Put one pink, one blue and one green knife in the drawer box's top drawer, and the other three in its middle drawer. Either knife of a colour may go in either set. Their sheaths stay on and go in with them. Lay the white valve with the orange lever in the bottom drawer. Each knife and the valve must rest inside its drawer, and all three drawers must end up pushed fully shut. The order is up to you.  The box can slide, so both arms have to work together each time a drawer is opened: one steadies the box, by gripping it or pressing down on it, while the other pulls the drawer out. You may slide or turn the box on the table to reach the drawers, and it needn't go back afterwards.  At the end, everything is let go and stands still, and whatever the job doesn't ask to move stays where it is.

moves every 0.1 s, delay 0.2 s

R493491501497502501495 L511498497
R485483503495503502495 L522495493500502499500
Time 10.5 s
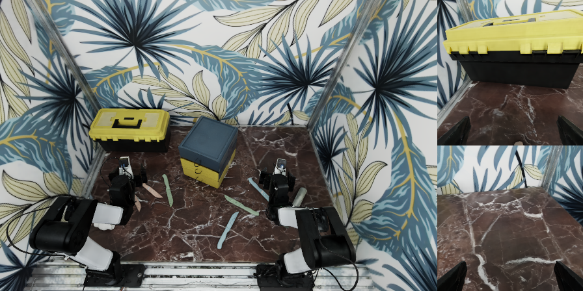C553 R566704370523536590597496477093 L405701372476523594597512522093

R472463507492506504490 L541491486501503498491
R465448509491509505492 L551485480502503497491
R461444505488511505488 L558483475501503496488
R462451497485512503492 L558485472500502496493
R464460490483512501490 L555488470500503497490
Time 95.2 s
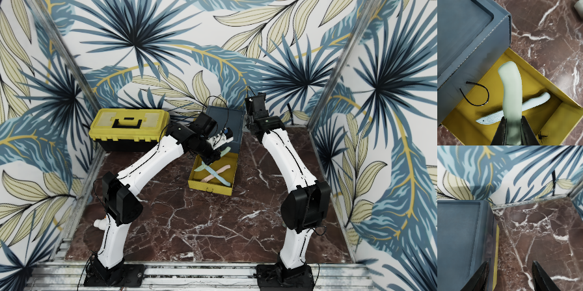C553 R540661401514567573598500481046 L501680370546585526549500413015

L498489500
L498493500
hold
L498507500
L498509500
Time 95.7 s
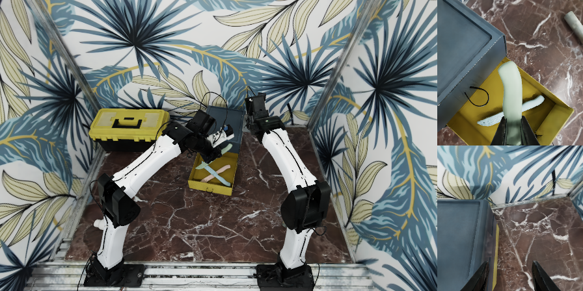C553 R540661401514567573598500481046 L502674370550582528548500412015

L498509500
L499507500
L499506501
L499505501
L499505501
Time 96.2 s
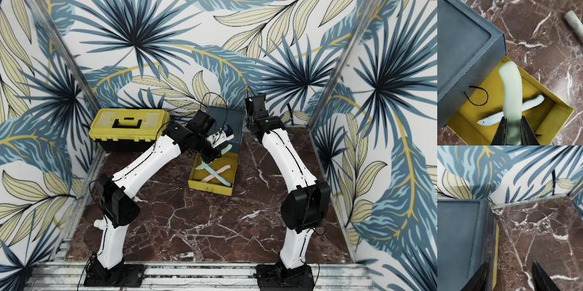C553 R540661401514567573598500481046 L502675370550582527548500412015

L499504501
L500503501
L500502501
L501511501499499501490
L503521501499498502490
L503532501498498503490
L503536501499498503490
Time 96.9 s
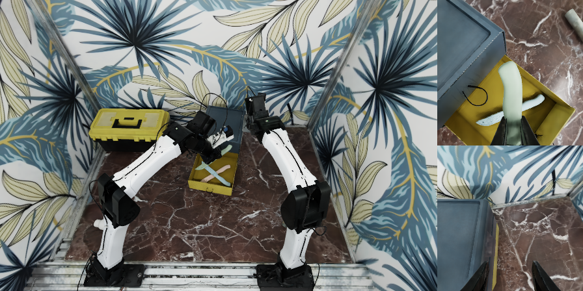C553 R540661401514567573598500481046 L502675370549583527548500412015

L504535502500499503490
L504534503500500503490
L505528504500500503490
L505529504499500504490
L504532503498500505490
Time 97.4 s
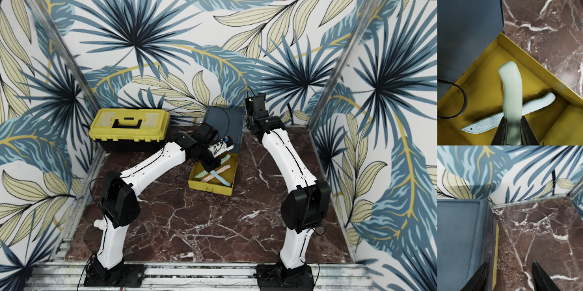C553 R540661401514567573598500481046 L501691369544587524550499413015

L503534500497500506490
L502526499497501505490
L502517499498501503490
L502510499499501502517
L502508499499501502517
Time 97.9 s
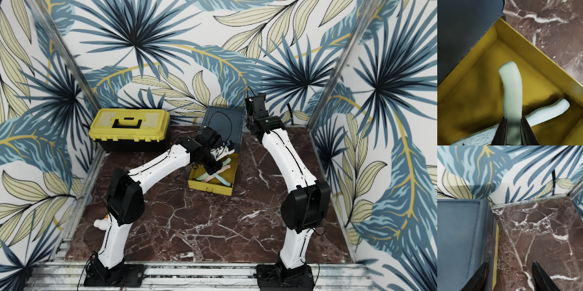C553 R540661401514567573598500481046 L502699370540589523550500413015

L501508499499501502514
L501508499
L501507499
L501505499
hold
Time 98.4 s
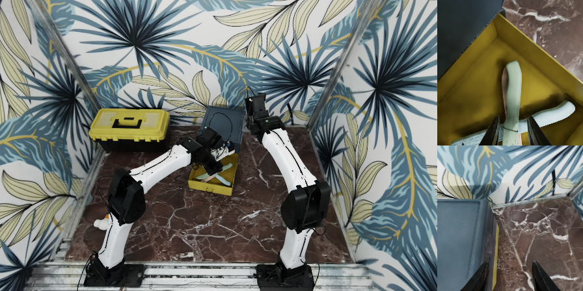C553 R540661401514567573598500481046 L502700370540589523550500413030

L500497500
L500484500502500497500
L500473499503500495500
L500457499504500493500
L500440499506500490500
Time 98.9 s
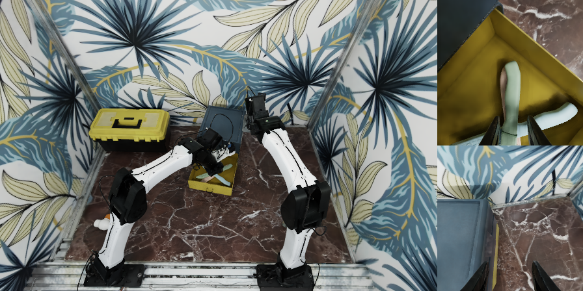C553 R540661401514567573598500481046 L502701370539589522550500413030

L500423498508500487500
L499414496508499486500
R490503504 L489435474510490484508
R480505507 L480462452510480482508
R470509510 L471490436511473481512
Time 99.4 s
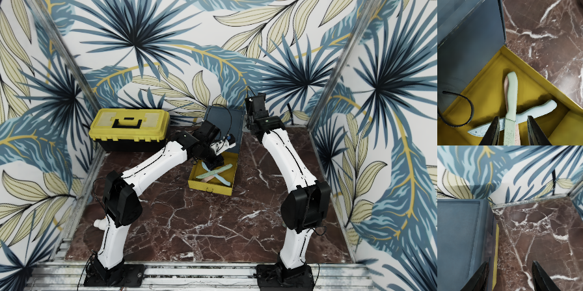C553 R540661401514567573598500481046 L503685370546584529550502414032

R462518512 L478492444518468477508
R468532511498502500500 L481494459524465474510
R479540511498503499500 L477498467527462473506
R493539510498504499500 L478501475529461473509
R498536511500504499500 L479502481530460473507
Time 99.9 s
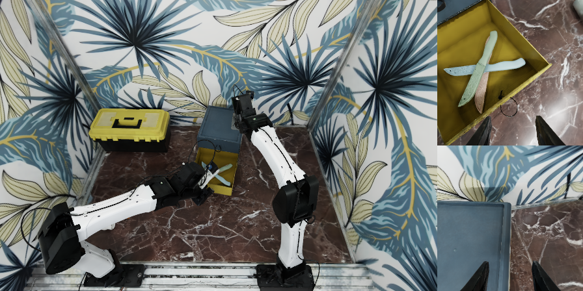C553 R529662405511566575599501484046 L492689342546576546568503426048

R501534510500504500500 L491505500532460474511
R502533509500503500500 L498509515533460475508
R501524508500503500500 L505507537528465478507
R499518506 L505500548524471480500
R500515505500503499482 L506481556518480480500
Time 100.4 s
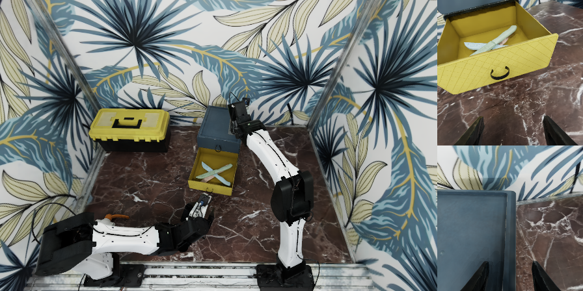C553 R527672407512567574599501484046 L490705330532545583590512459065

R501515503499503499482 L508469563514487482500
R501515503499503499462 L508469565510493486500
R501516502499502499471 L509478563506497491500
R501515501498502499490 L512488560503501496500
R501514501498502499491 L512490560503502497500
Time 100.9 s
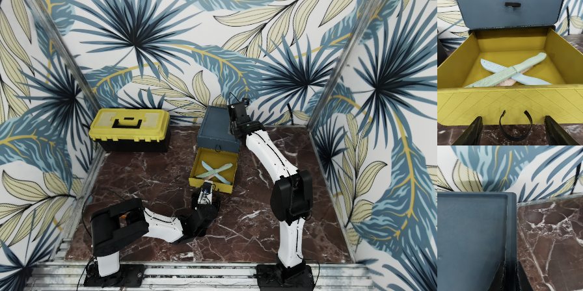C553 R527673408512565575598501483010 L493705351517527595598503481067

R501508499497501499491 L512491559502502498500
R501502499497501499491 L512493558502502498500
R501502499497501499491 L510494551502503498500
R501502499497501499491 L508496543501503499500
R501502498 L505499533
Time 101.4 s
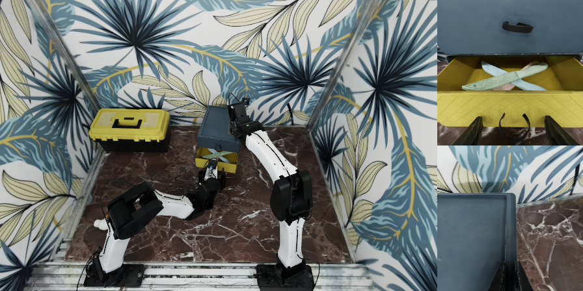C553 R527673408513565575598501482011 L498703375517525595598501482067

R501502497 L504499527
R501502497 L503500523
R500502497 L502500522
R500502497 L500500516
R501502497 L498500510
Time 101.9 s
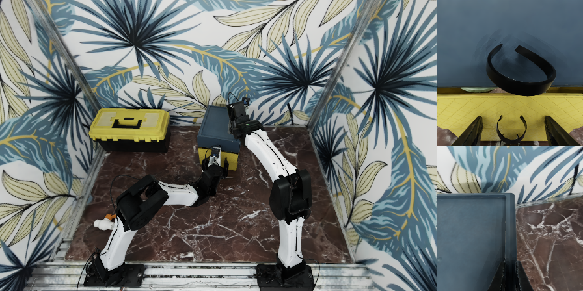C553 R527673409514565575598501481011 L501703387518524595598500481067

R501502496 L496500506
R501502496 L496500506
R500502496 L494500494500500500495
R500502496 L492500481500500500495
R500502496 L487506460500500500487
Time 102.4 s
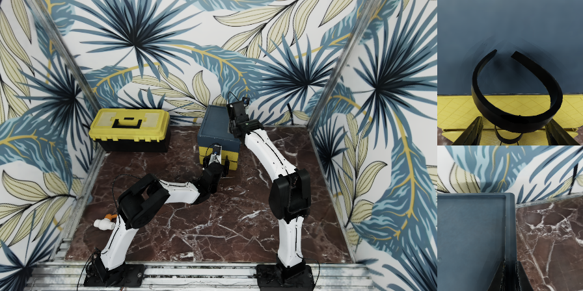C553 R527673409514565575598501480011 L502703389519524595598501480067

R500502497 L486507441501500499490
R500502497 L490514448503499496494
R500501498 L497522464505498493500
R500501498 L496525483505496491500
R500501498 L492534490503495493500
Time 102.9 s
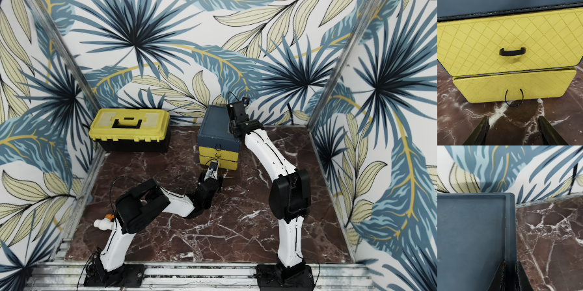C553 R527673409515565575598501480011 L497715374521531593597507476053

R499501498 L491523491502496495500
R499501498 L493504494503496495500
R500501498 L495491496504496494500
L496490496503496495500
R500501498 L496493496502497496500
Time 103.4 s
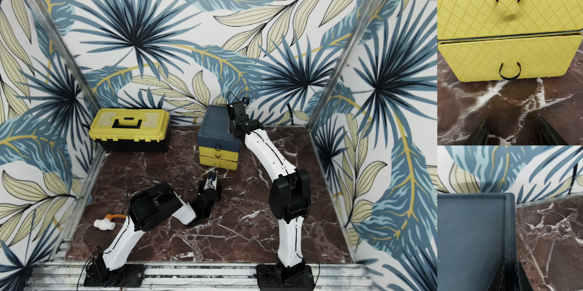C553 R527673409515565575598501480011 L497726372521529593597504477052

R500501498 L495495495502497497500
L495495496501497497500
L498495496
L501495497
L502494498
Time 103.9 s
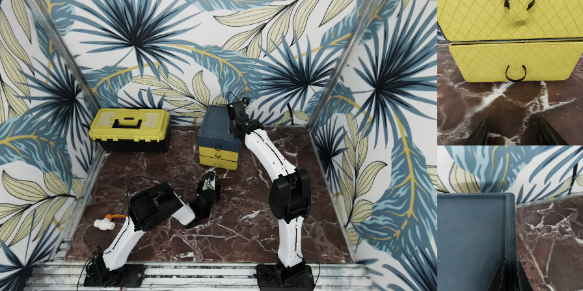C553 R527673409515565575598501480011 L495725372519527594598502480052

L502495499
L501495501
L501495501
L501496501
L501498500
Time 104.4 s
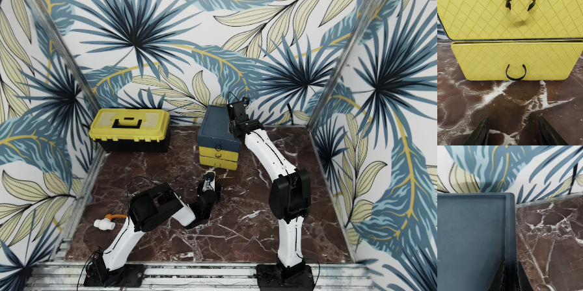C553 R527673409515565575598501480011 L495724371518527595598501481052

hold
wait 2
L502501510
L504500521
L508499533
L509502541500501501500
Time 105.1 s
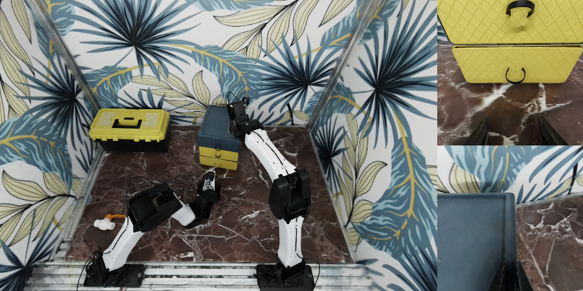C553 R527673409515565575598501480011 L496723371519526595598500481052

L506512538498502504500
L504524531496503507500
L504530522495503508500
L505527518496503507500
L504524512496503506486
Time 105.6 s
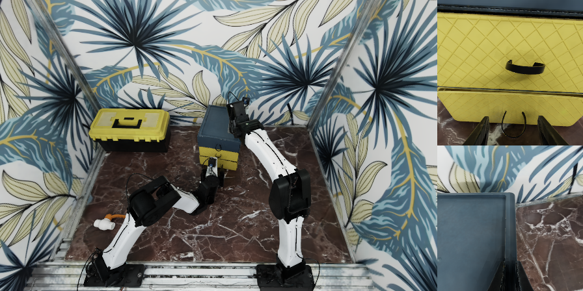C553 R527673409515565574598501480011 L499717386518521596598495482052

L501522507496503506486
L499521504497502506492
L498521504497502505500
L499520504497501505500
L498520504497501505500
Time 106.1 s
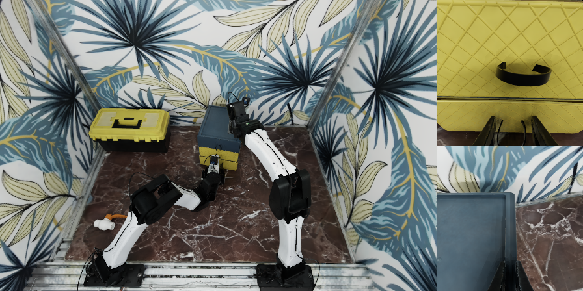C553 R527673409515565574598501480011 L500718388519523595598497481038

L498518503498501504487
L498512502498501503487
L500504501499501501493
L499503500
L499503500
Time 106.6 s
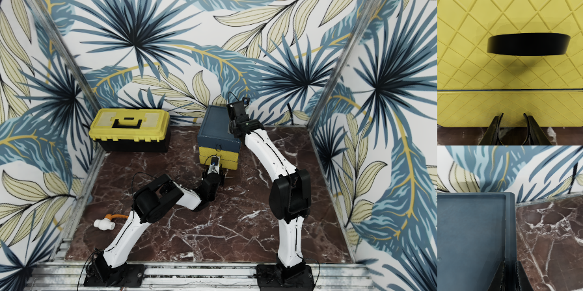C553 R527673409514565574598501480011 L500722389520525595598499480031

L498503500
L498503500500500501506
L498503500
L497503491
L495503481
L492504465
L489504451
L485504442497498502500
L484503439497497502500
L484503438497497501500
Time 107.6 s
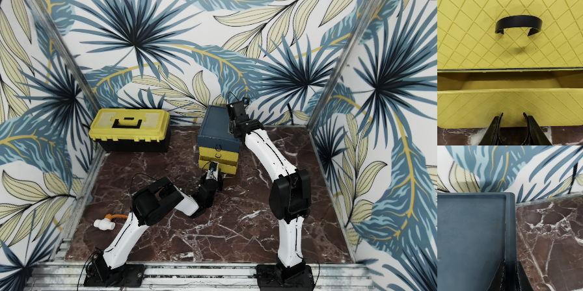C553 R527673409514565574598501480011 L499722383522523595597499478030

L483503437498497501500
L484503439498497501500
L484503441498497501500
L485502450499497501500
L486502457499497501500
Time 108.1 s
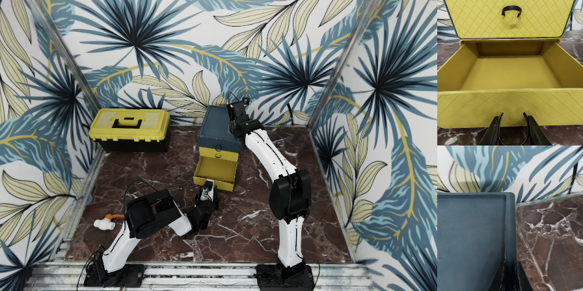C553 R527673408514566574598501480011 L495722360522525594597500477030

L489502472499497501500
L491502483499497501500
L492502491499498501524
L492502492498498502524
L493499493499498500514
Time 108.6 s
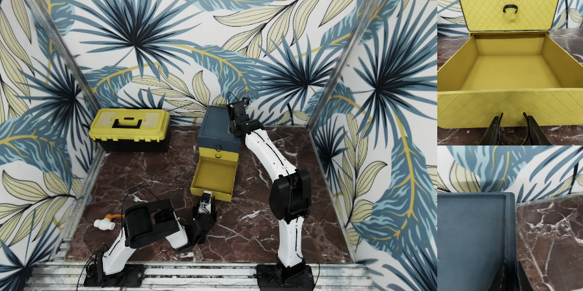C553 R527673408514566574598501481011 L492723347521525595598501478035

L496494494500498497500
L499491496501498496500
L501489498502499495500
L502489500502499496500
L501492500501500497500
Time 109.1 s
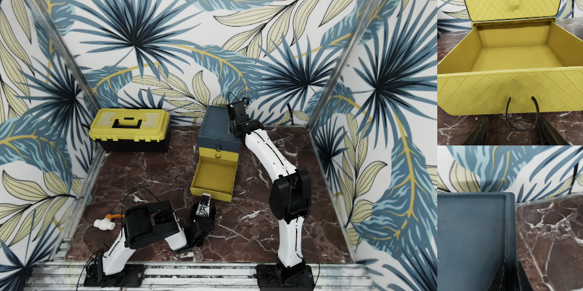C553 R527673408514566574598501481011 L490725345519528594598504479053

L499494489
L497496477
L493497465500500499500
L490498460499498500500
L465498476493488501505
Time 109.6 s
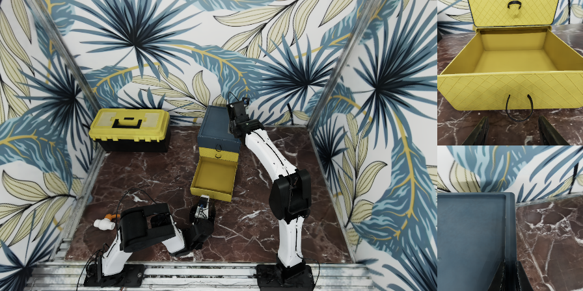C553 R527673408514566574598501481011 L490722341520526594598501479053

L442499493486479503505
L420500506480471504508
L406506509476467506505
L399512503473465507508
L400512497472465506505
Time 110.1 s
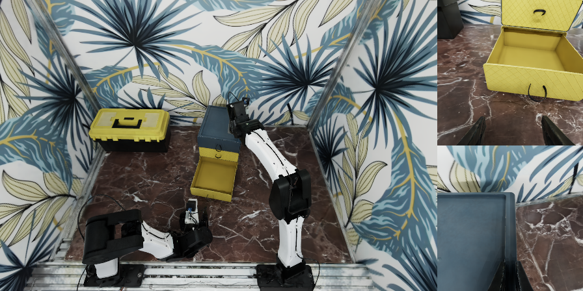C553 R527673408514566574598501481011 L477715334507536593600492496061

L403506490472465503508
L406501485473465501505
L410498480474465498508
L415495477475466496506
L423496471476466494508
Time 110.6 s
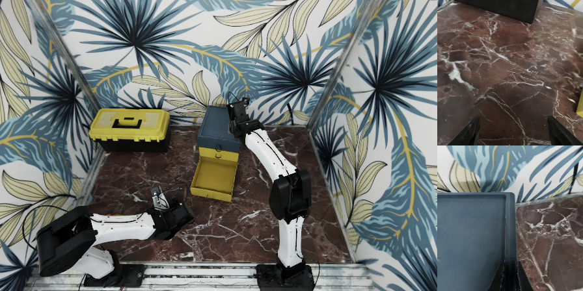C553 R527673408514566574598501481011 L445713338472557577592493539072

L430496468478466492505
L439499462479466490507
L444500459480466489500
L453501457483468487506
L459501456485469486500
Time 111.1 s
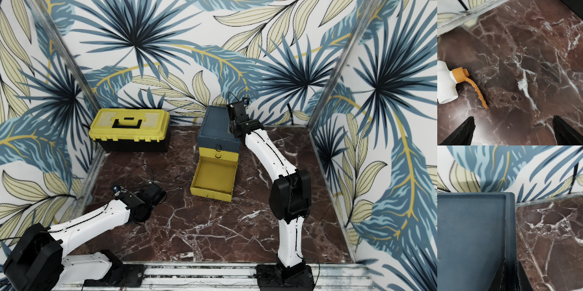C553 R527673408514566574598501481011 L412709332450576542557492582085

L469501461487474488500
L477501467488479489500
L490502477490489492500
L498501485492495495500
L502500490493499497500
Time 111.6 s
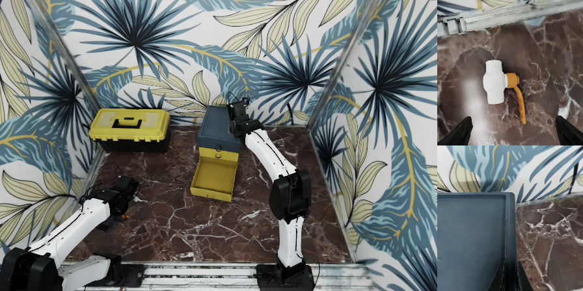C553 R527673408514566574598501481011 L397708321450585517523494597089

L502500492493500498500
L501500492493500498500
L501500493494500498500
L501500494494500499500
L500501495496500500500
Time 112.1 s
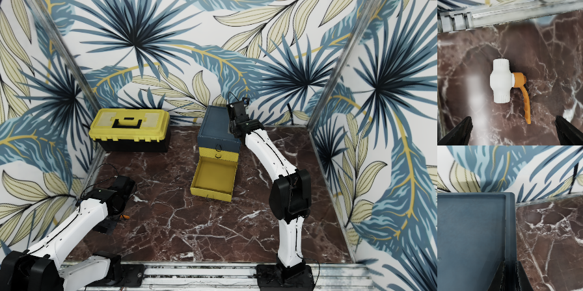C553 R527673408514566574598501481011 L396708319453587512519496598089

L500501496
L499500498
hold
hold
hold
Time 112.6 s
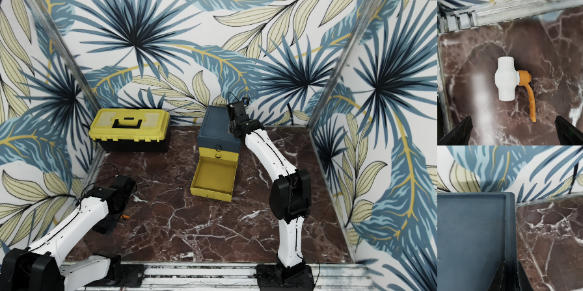C553 R527673408514566574598501481011 L396709317453588509519500598089

L493506502
L487512503
L480522504
L476529505
L481531507500503499500
L487529510501504499500
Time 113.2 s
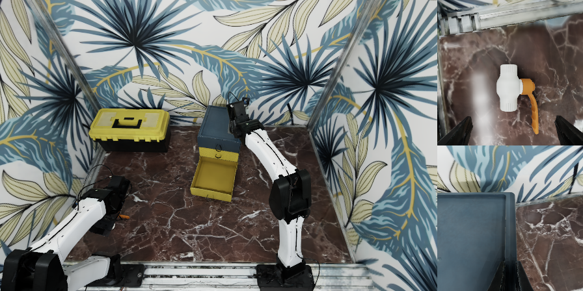C553 R527673408514566574598501481011 L391712317453588507515501599089

L493527512502505500500
L493526511503505500500
L493526509503504500500
L493525508503503500500
L496517507503502500492
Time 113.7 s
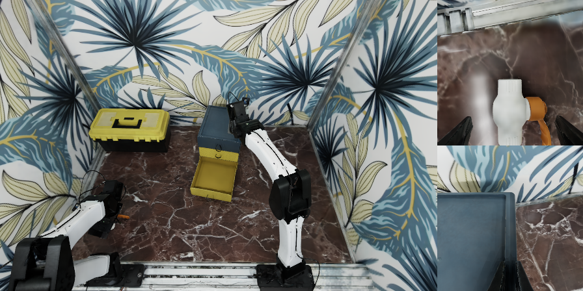C553 R527673408514566574598501481011 L386722317454588505516502599089

L498510507503502500492
L499504506503502500495
L499504503
L499504500
L500504500
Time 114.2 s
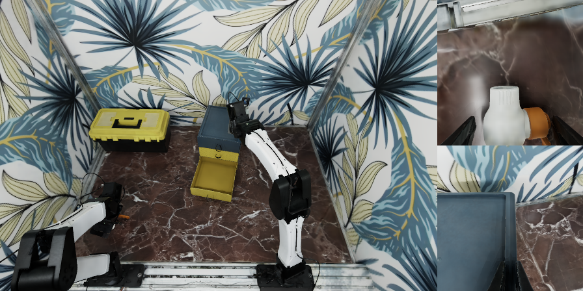C553 R527673408514566574598501481011 L385726319454589507517501599082

L500504499500501500460
L500503499500500500460
L500502499500500500460
L500502498499500500460
L500502498499500500460
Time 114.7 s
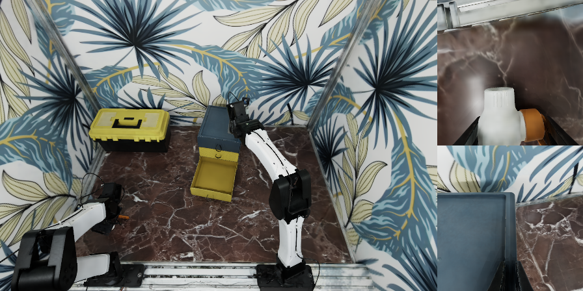C553 R527673408514566574598501481011 L385727319454588509518500598065

L500502498
L500502498
L500490498
L500478499
L509467507500507499490
L518456519501515499490
L530459532501526498490
L540466538500534497490
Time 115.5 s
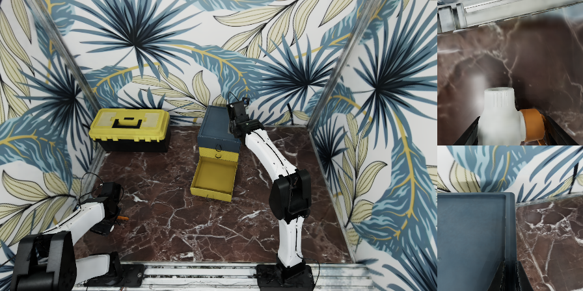C553 R527673408514566574598501481011 L386723319456589508521502598065

L545474537498538497490
L547476538497540497490
L550476538497541497490
L552474540499541498490
L555473538500542498490
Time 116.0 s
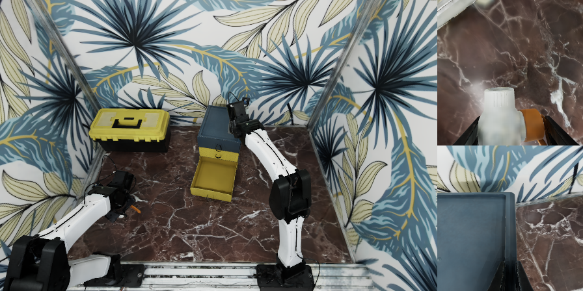C553 R527673408514566574598501481011 L401715331467592523561502580065

L557473537501542498490
L558472535502542499490
L560472534502543499490
L562471533503543499490
L564470533504543498490
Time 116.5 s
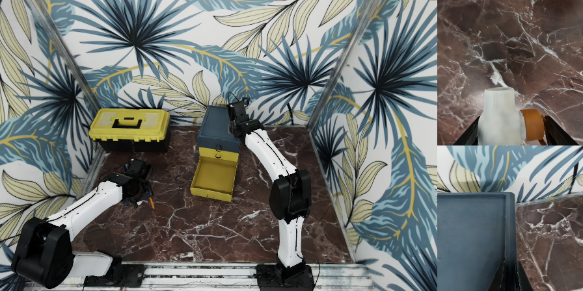C553 R527673408514566574598501481011 L420710342483593531590502543065

L565470531504543498490
L566470529504544498490
L567471528505544498490
L568472526505545497490
L567474524505545497490
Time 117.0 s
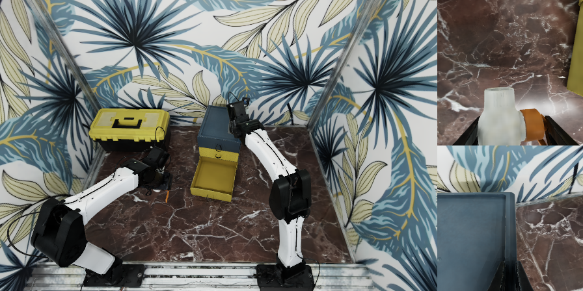C553 R527673408514566574598501481011 L445703354504594534599501486065

L568475523505545496490
L567477521506545496490
L567480519506545495490
L565485516506546494490
L565489513506546493490
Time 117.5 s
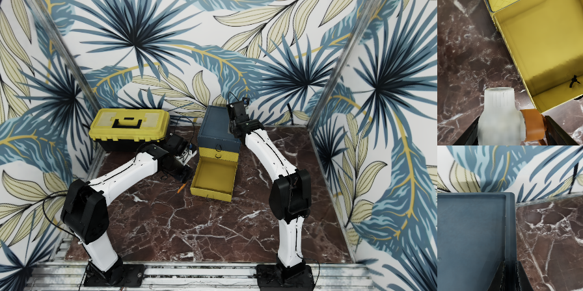C553 R527673408514566574598501481011 L465700363520594529582501442065

L562494510505545492490
L560497507505544491490
L552495504504538491490
L544492501504532491490
L532486499504522492490
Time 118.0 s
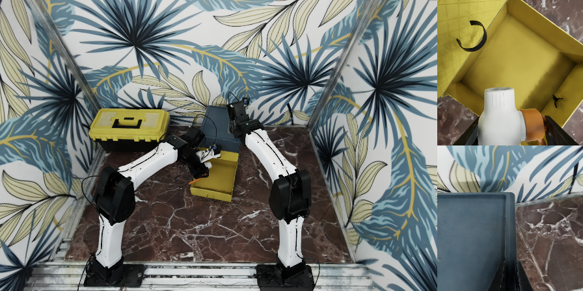C553 R527673408514566574598501481011 L487704370536592514538499408065

L523482497503514493490
L517480496503508493490
L516480498502505493490
L515482499502504493490
L515482499502504494490
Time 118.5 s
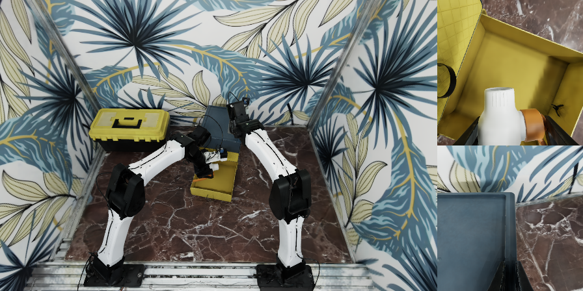C553 R527673408514566574598501481011 L493706370541591507519499402065

L514483499502503494490
L510487500502502496490
L505494499
L501496501
L500497502
